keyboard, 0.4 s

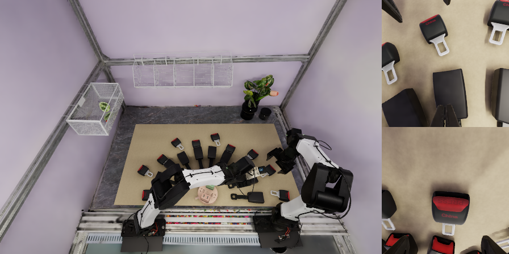R 416 835 379, -17 98 3, 53 12 -84, 76. L 268 832 319, 63 74 23, 14 18 -97, 0. Camera 912, -2 79 61, 100 2 0

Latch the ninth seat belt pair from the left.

R> a1 f13 k2 e1 j1 L> d2 f12 w3 k1 e1 j2
